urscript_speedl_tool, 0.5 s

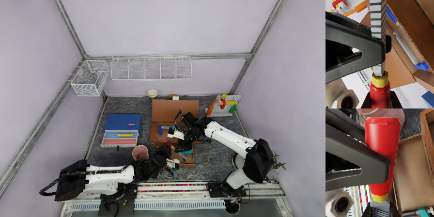R 73 730 295, -60 75 -29, 18 48 86, 20. L 19 702 316, 41 26 87, -55 83 1, 20. Camera 888, -1 77 63, 100 1 0

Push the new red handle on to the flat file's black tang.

speedl(in_tool([-0.008, 0.001, 0.001, 0.00, -0.03, 0.02]), a=5) # right
rq_move(255) # right
speedl(in_tool([-0.006, -0.002, 0.002, 0.01, -0.03, -0.01]), a=5) # left
rq_move(255) # left
